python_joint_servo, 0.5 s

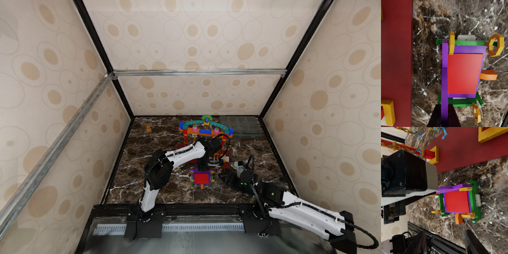R joints 58 30 19 -23 7 77, 148 -112 144, 55 63 -55, -12 -59 -80, 43. L joints -54 114 95 -70 0 36, 220 -9 102, 0 -1 -100, -100 2 0, 5. Camera -126 71 897, 65 -2 -76, -2 -100 0
right.servo_j([1.020, 0.521, 0.334, -0.402, 0.123, 1.340])
right.gripper.move(0.043)
left.servo_j([-0.936, 1.994, 1.655, -1.217, -0.002, 0.629])
left.gripper.move(0.005)

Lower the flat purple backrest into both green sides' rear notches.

left.servo_j([-0.937, 1.986, 1.654, -1.206, -0.010, 0.626])
left.gripper.move(0.000)
